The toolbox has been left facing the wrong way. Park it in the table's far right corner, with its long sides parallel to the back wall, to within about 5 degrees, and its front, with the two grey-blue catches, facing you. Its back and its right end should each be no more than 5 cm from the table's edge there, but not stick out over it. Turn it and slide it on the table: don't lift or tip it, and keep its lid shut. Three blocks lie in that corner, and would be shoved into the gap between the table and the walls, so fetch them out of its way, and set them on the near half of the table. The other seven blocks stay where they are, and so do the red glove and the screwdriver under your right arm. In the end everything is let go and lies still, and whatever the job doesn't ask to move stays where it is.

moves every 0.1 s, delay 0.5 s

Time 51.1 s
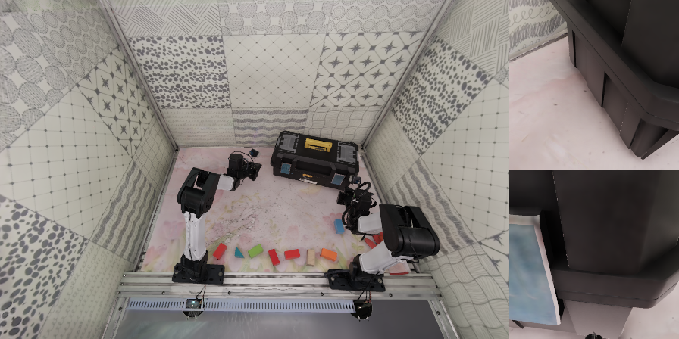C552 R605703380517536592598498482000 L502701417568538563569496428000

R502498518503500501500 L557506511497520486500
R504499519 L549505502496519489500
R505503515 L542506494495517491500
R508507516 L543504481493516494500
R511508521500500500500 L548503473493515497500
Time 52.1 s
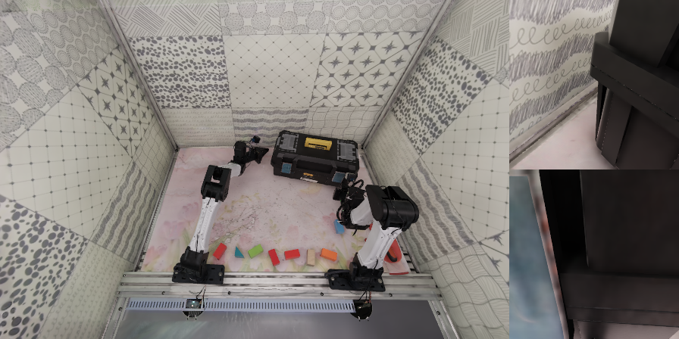C552 R606708390519531593598500480000 L516706449584514552554488416000

R519505524 L540508479496500499500
R523505522 L542508478496501500500
R524505520 L547510475495502500500
R522506515 L550510473495505500500
R519507511498498500500 L552511472495507500500
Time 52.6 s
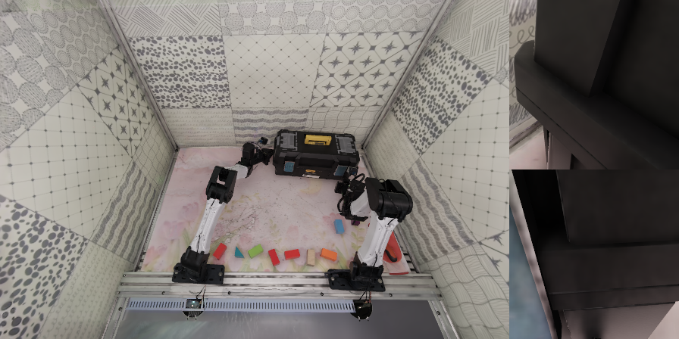C552 R612710402520528594598500479000 L526706446582514555557486419000

R512508505497498500500 L552510470496511500500
R506509501497497500500 L551510468495513500500
R500510499497497500500 L549511466495515500500
R498510498497497500500 L547511465495516500500
R496510498497498500500 L547511464495517501500
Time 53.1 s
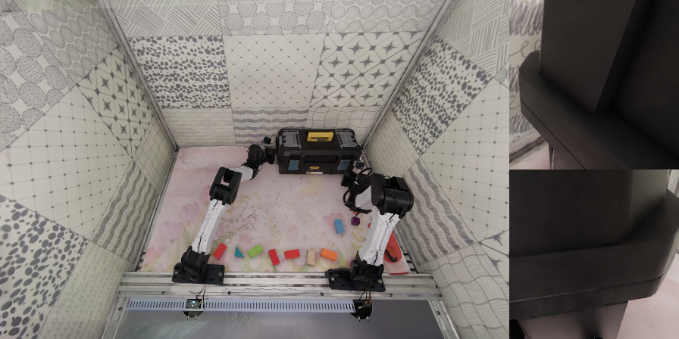C552 R623709411520526594598500479000 L529706449573513567568486428000

R496510498497498501500 L546511463495517501500
R496510498497498501500 L546511463495518501500
R496510498497498501500 L546511463495518501500
R496510498497498501500 L545511464495518501500
R497508498 L543510465495517501500
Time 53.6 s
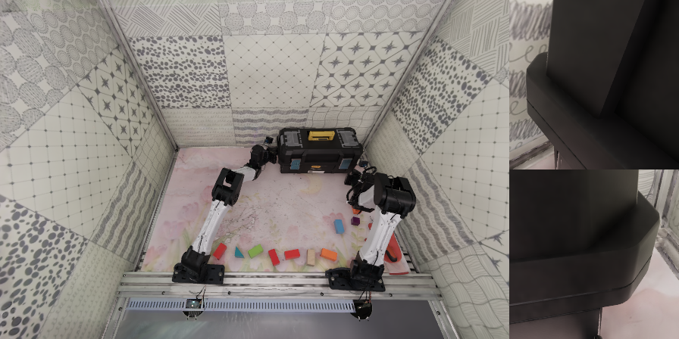C552 R626709412520525595598500479000 L531706450570512571572486432000

R498506498 L539510467495517500500
R498503499 L533509470496516500500
R499501499 L526507475497514500500
L520507479497513500500
L516506482498511500500
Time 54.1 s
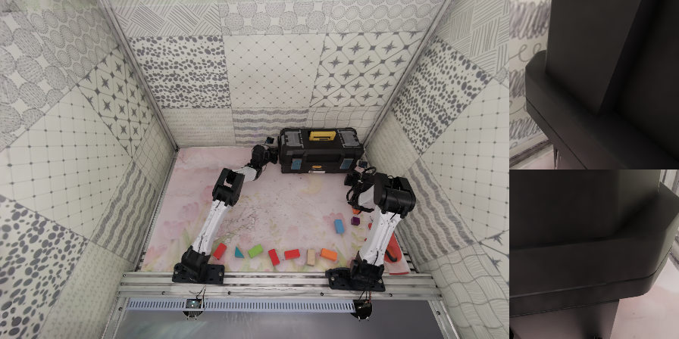C552 R626711412519527595598500481000 L533706450570513570571486431000

L513505485498510499500
L510504488498508499500
L507503490499506499500
L505502493499505500500
L503502495
